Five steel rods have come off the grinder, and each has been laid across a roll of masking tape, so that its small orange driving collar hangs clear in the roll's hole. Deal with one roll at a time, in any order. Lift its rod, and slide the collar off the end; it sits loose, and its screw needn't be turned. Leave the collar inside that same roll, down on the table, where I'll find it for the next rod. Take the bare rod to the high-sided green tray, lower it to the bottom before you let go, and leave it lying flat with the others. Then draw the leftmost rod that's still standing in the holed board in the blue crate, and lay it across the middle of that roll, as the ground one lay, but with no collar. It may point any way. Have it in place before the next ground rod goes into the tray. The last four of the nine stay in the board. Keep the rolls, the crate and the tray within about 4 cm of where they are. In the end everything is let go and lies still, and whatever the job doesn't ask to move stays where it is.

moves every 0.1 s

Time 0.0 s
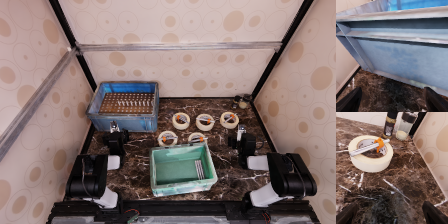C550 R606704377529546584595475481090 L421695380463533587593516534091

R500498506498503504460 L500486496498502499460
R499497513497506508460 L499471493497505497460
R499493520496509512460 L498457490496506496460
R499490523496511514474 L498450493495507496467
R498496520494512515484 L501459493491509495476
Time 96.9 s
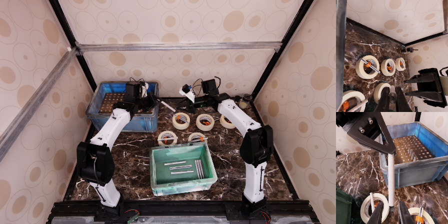C550 R511658394410541514519509598020 L490651400569544558561422488011

R500502501
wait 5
R489503502500500499506
R480504503500500499506
R475505505
R478504504
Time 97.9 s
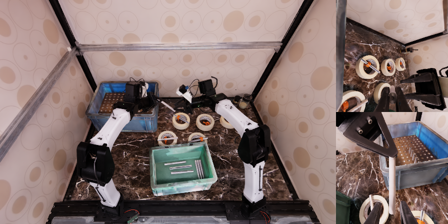C550 R508659395410542514519509598025 L490651400569544558561422488011

R482505505
R486504507
R486503508
R485504506
R486504505
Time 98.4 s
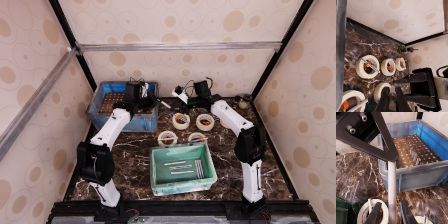C550 R503661395411543514519509598025 L490651400569545557561422488011

R487503505
R487502505
R488502505
R490501504
R492500504
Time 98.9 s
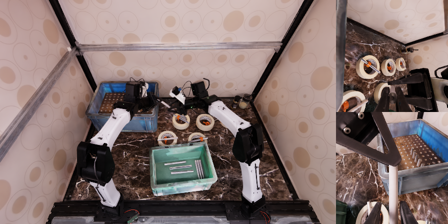C550 R500663396411543514519509598025 L490652400568545558561422488011

R494499504
R495499504
R495499503
R495500503
R495500502
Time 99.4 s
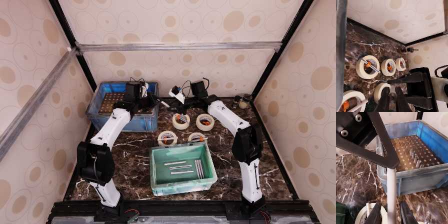C550 R499662396411542514520509598025 L490652400568545558561422488011

R497500501
hold
hold
hold
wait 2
R500500501501499500474
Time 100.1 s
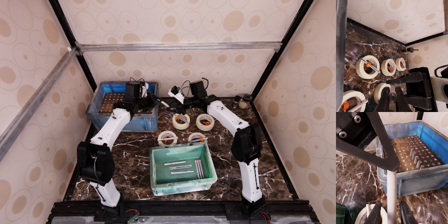C550 R498662396410542514520509598025 L490652400568545558561422488011

R500500502501499500474
R500500501500499501490
R501500500500500500490
R501501500500500500490
hold
L500501499500501500521
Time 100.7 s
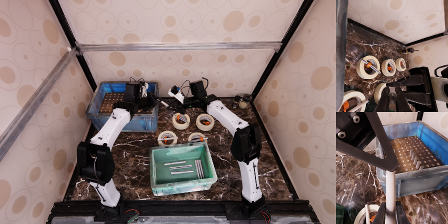C550 R498662397410542514519508598011 L490652400568545558561422488012

L500500499500501500521
L500501499500501500518
hold
hold
hold
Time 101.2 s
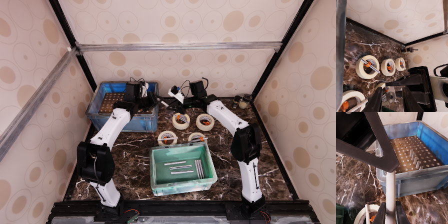C550 R498662397410542514519508598011 L490651400569544557561422488031

R505504498 L491496493
R509508497 L482490485
R521514499499502497490 L475496492501499505500
R533511503499504494490 L468502500502497510500
R542509506500506491490 L468504507504497514500
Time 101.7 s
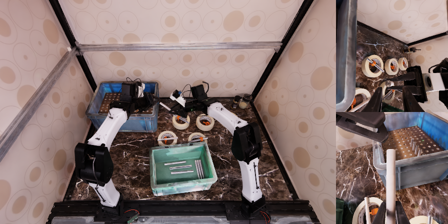C550 R501671397412545513521512597011 L485652399567547557563423489031

R545505506501507490490 L469509512504497517500
R544505503501507489490 L467515517504496519500
R542504499500506489490 L466525519501495520500
R542502499500505489490 L464531520499494520500
R544502500500505489490 L464530520499494520500
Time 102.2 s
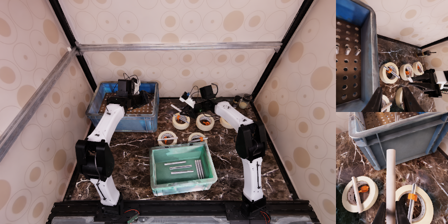C550 R518680402421558519532513594011 L476654406556554563576436486031

R543502500500505489490 L464526519500495520500
R544504499500506488490 L463524519501495521500
R543506498499506488490 L462524519501495521500
R543507497499505488490 L462524519501495521500
R543505498499505488490 L461524519500494521500
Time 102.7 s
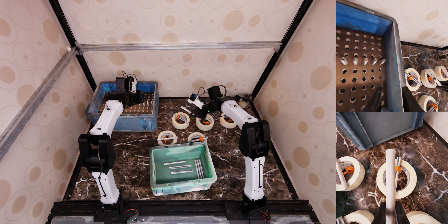C550 R536688405433570524544511589011 L464661415540562568589456488031

R544506499499505488490 L461525519500494521500
R543508498498505488490 L461524518500494520500
R543512498497506487490 L461525516500494520500
R542515498496506487490 L461525516500494520500
R539517497496505487490 L462523516501495519500
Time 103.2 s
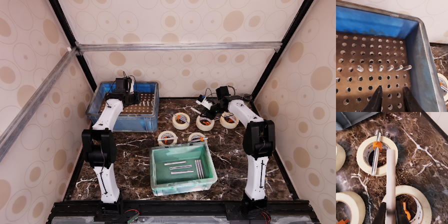C550 R552693407446579529553505585011 L453670421523568569597476492031

R529514496496503490490 L469516514501496516500
R522516495495503491490 L472515510501496514500
R517517494495502491490 L475514508502496512500
R515517495494502492490 L476515506502496511500
R514515495495502493490 L477519504500496510500
